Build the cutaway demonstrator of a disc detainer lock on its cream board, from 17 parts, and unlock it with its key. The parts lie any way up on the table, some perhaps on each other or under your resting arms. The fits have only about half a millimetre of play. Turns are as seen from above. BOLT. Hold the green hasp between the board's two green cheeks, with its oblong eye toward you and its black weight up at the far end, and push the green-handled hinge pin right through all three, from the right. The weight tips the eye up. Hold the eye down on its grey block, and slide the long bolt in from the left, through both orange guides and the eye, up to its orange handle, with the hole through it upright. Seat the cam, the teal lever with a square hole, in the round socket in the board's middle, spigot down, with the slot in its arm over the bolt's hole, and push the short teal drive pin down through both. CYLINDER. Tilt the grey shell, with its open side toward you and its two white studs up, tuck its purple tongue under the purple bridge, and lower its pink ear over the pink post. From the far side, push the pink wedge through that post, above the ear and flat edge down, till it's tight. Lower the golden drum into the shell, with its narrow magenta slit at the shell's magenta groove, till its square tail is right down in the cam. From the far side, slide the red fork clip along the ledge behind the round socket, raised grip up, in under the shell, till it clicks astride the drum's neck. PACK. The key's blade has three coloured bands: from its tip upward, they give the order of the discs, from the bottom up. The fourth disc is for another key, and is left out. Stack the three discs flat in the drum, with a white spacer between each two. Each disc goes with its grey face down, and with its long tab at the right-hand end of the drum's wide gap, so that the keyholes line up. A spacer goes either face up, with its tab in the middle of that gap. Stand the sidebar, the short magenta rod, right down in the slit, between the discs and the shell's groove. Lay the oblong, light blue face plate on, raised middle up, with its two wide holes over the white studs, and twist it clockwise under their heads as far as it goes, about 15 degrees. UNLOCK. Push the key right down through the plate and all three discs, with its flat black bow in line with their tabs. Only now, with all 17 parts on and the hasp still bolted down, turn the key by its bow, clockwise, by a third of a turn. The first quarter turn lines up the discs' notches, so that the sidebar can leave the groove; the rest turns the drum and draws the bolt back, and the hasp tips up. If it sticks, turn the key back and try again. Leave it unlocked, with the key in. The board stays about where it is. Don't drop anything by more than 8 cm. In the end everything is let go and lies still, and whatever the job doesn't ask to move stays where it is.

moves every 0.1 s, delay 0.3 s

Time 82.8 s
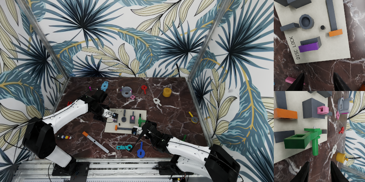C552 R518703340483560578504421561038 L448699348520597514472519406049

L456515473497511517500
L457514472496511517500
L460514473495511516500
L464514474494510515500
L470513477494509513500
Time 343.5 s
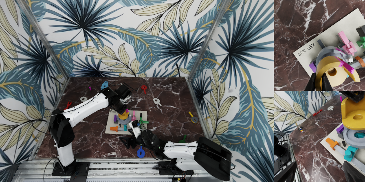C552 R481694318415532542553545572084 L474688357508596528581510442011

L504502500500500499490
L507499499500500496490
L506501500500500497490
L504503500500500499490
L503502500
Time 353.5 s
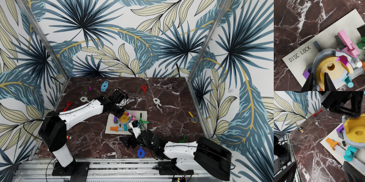C552 R481694318415532542553545572084 L473696356522593530581499442019

L468509513495498507500
L467512514494498507500
L463512518495497507500
L470509515496498505500
L470509512496498505506
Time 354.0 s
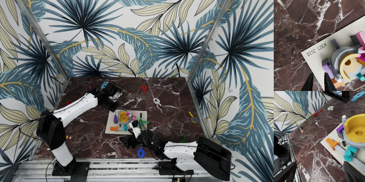C552 R481694318415532542553545572084 L461692363515594529585502448019

L468509512495498505506
L462510515495497505500
L468509511495498505500
L468509508494498504500
L467509507494498504500
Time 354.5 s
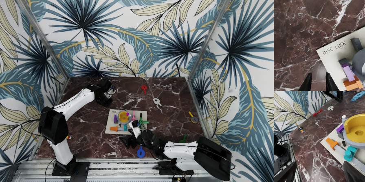C552 R481694318415532542553545572084 L448694371508596526588505453024

L461510509494497504500
L467510506494498504500
L466510504494498504505
L465509503493498504505
L460510504493497504500
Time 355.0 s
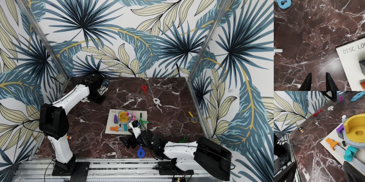C552 R481694318415532542553545572084 L433696377503598521591506460024

L467509502494498503500
L466510499493498502500
L465510497492498502500
L459511498492497502500
L466510497493498502500
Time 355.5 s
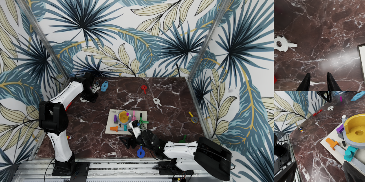C552 R481694318415532542553545572084 L419699380499599516594507466029

L466510494492498501505
L466510493492498501505
L460511493491497501500
L467510492492498501500
L467510489492498500500
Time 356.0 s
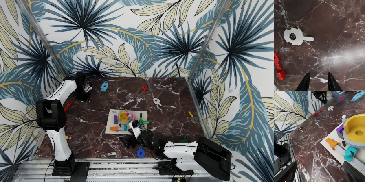C552 R481694318415532542553545572084 L405701382496599511595507471032

L467510487492498500500
L461510487491498500500
L468510488492498500500
L468511485492498499500
L468510482491498498500
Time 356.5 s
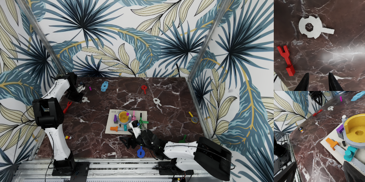C552 R481694318415532542553545572084 L390703381495600505597506476033

L466510482491498498500
L470510484492498498500
L476508483493498498507
L483505485494499499507
L485504487495499499500
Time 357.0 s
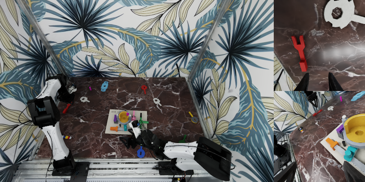C552 R481694318415532542553545572084 L375705378496600499598504483033

L486504489495499499500
L487505489495499498500
L490505489495500498500
L492505489495500498500
L493505489495500499500
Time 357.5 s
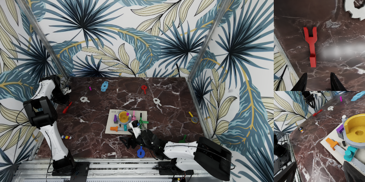C552 R481694318415532542553545572084 L368705375496600496599503486040

L492505490496500499500
L493506490496500499500
L495506491496500499500
L498506492496500499500
L500506493496500498500
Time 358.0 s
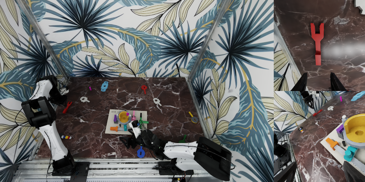C552 R481694318415532542553545572084 L364705374497600496599503488040

L500506493496501498500
L500505493496501499500
L500505493496501499500
L500505494496500499500
L500504495497500499500
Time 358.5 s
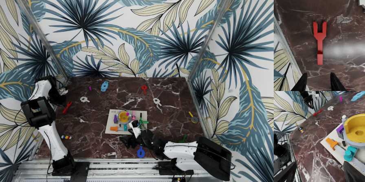C552 R481694318415532542553545572084 L363705374497600495599503488040

L500502497
hold
hold
hold
hold
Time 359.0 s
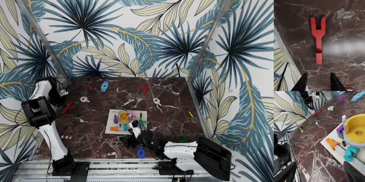C552 R481694318415532542553545572084 L363707372498600492599501488040

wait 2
L502502499500501500507
L504506498499501501507
L503520498496501500500
L502530498494501500500
L500536499493501500500
L501533499494501500500
L498526497496500501500
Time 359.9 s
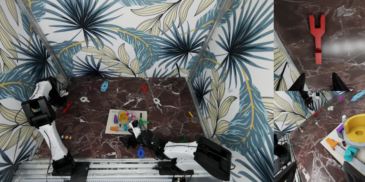C552 R481694318415532542553545572084 L363709371498599490599500488046

L496519497
L496515497499499501500
L499516497
L500517495
L501517494
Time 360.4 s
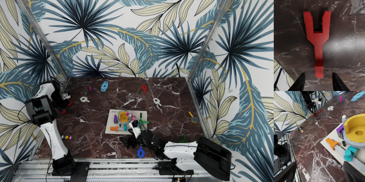C552 R481694318415532542553545572084 L362717371499599484599499487046

L500514496498499500500
L499506500500500500500
L499501503
L499500503
L499500503
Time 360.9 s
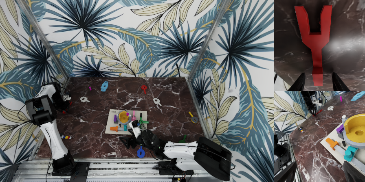C552 R481694318415532542553545572084 L363721369499599483599499487046

L501502500
L501503499
L501503499
L501503499
L501503498
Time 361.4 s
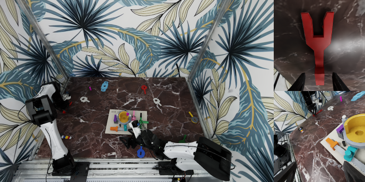C552 R481694318415532542553545572084 L362720371498599485599500487046

L501502499
hold
hold
L500498501501499500460
L500495502501499500460
L501474501502500500481
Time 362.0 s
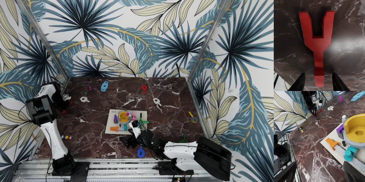C552 R481694318415532542553545572084 L362721371499599484599499487046

L501453500502500500493
L510451504503509501493
L519455507503517501493
L527471506502524500490
L532482509503529500490
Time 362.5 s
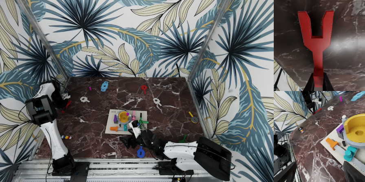C552 R481694318415532542553545572084 L362716371498599484599499487013

L531488511504530501490
L528489510504530501490
L525488513506529502490
L525488514506528502490
L525488513506528502490
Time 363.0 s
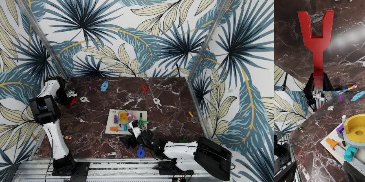C552 R481694318415532542553545572084 L372711373497599484591496459013

L526488513506528502490
L526488511506528501490
L526487511506528501490
L527487511507528501490
L527487510507528501490
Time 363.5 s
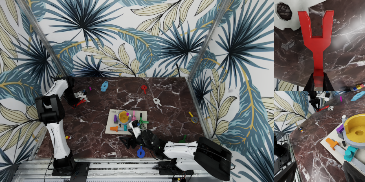C552 R481694318415532542553545572084 L383712376492599486572496431013

L528488509506528501490
L528488509506528501490
L528488509506527501490
L528488507506528501490
L528488507506528501490
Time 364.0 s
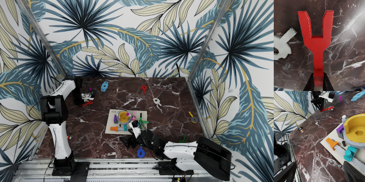C552 R481694318415532542553545572084 L394712378488599490545497411013

L529487506506528501490
L529488506506528501490
L529488505506528501490
L529489504506527501490
L528489504506524501490
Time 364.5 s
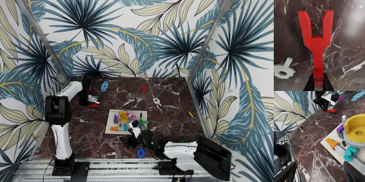C552 R481694318415532542553545572084 L405713378485599495512497401013

L521488504506518501490
L513494504505512500490
L506498504505507500490
L504500503504505500490
L504500503504504500490
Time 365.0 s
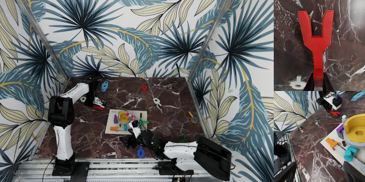C552 R481694318415532542553545572084 L415714378484599500483497401013

L505500504504504499490
L506503502503504499490
L506504502503503499490
L506505501502503500490
L506503502502503500490
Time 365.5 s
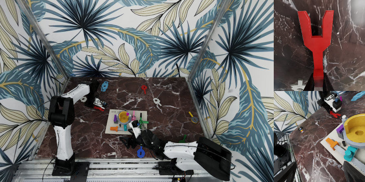C552 R481694318415532542553545572084 L415716378484599501479498402013

L505502501502503500490
L504501501
L504501500
L504501500
L504501500
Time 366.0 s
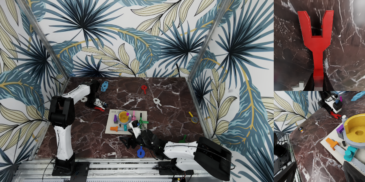C552 R481694318415532542553545572084 L416717379484599502477498403013

L503500500
L502498501
L501497502
L501497501
L500497500
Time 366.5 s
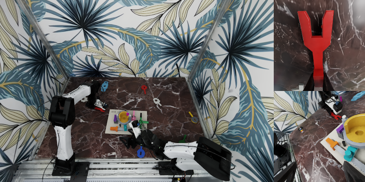C552 R481694318415532542553545572084 L416718378484599503476498403013

L500497500
L500497500
L500496501
L500496501
L500496501
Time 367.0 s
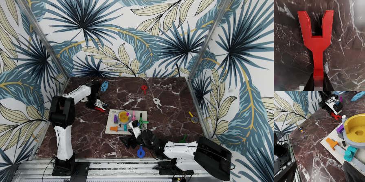C552 R481694318415532542553545572084 L417718378484599503475499403013

L500497501
L500497500
hold
hold
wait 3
L499503500500499499490
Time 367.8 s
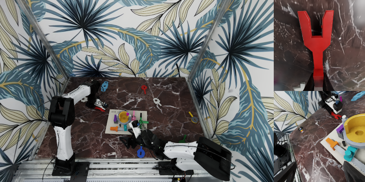C552 R481694318415532542553545572084 L417718379484599504475500403013

L499506500
L498509500499499498490
L498512500
L497513501499499497490
L499515500499499497490
L499513501499499497490
L499511501498499497490
L499510501498499497490
L498510500498499497490
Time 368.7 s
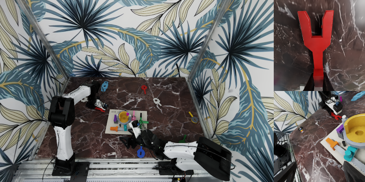C552 R481694318415532542553545572084 L417719379484599504475500403013

L499510500498499497490
L499510500498499497490
L499510500
L500509499
L501508499
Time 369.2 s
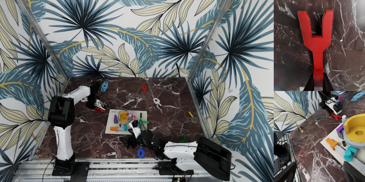C552 R481694318415532542553545572084 L416719379486599504475501403013

L501504499
L500500500
hold
hold
hold
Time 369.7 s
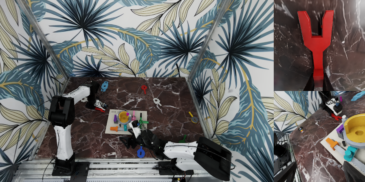C552 R481694318415532542553545572084 L416721379487599503476500403013

L501497502501500500518
L501494504501500500518
L503472501501500500514
L505450497501499500500
L505445497503491500500
L504446497505482500500
L503459496506475499500
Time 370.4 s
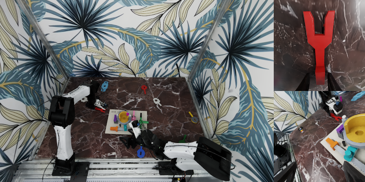C552 R481694318415532542553545572084 L417719380487599503476500403030

L502471495506472499500
L502483492505471500500
L502487493506472500500
L502488494506477501500
L501488495506476501500
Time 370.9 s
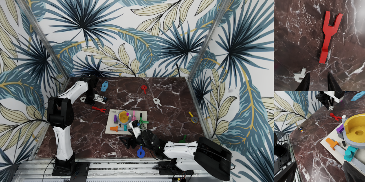C552 R481694318415532542553545572084 L417708380488599504498503400030

L501487498507474501500
L501486499508472501500
L501486499509470501500
L501486499509470502500
L500486499509470502500
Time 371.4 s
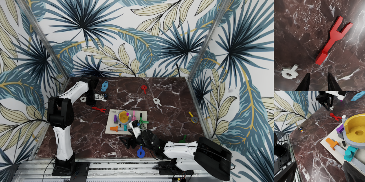C552 R481694318415532542553545572084 L417709379487599502527506404030

L500485500509470502500
L499485500509469502500
L499485500510469502500
L499485500510469502500
L499485500510470502500
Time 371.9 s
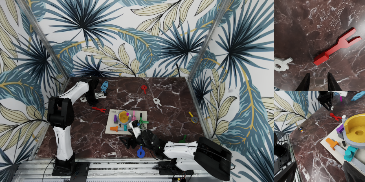C552 R481694318415532542553545572084 L418709379487599502558509419030

L499485501510470503500
L499484501510470503500
L499484501510470503500
L498485501511470503505
L498485502511469503505
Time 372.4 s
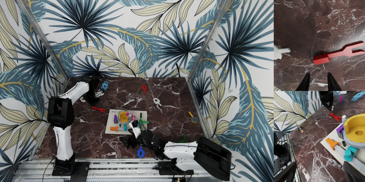C552 R481694318415532542553545572084 L418709379486599503583513445030

L498485501511469503500
L498484502511469503500
L498484502511470503500
L497484502511470503500
L497484502511470503500
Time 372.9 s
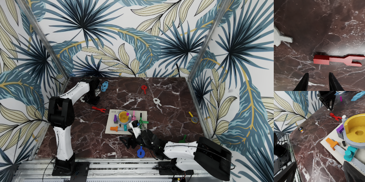C552 R481694318415532542553545572084 L418709379485599503596515478035

L497485502511470503500
L498484502511470503500
L497484502512470504500
L497485502512470504500
L497485502512469504500
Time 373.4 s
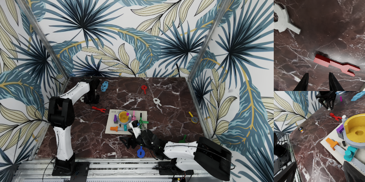C552 R481694318415532542553545572084 L418709379484599503598515514035

L497485502512469504500
L496484502512470504500
L496484502512470504500
L496484502512470504500
L496484502512470504500
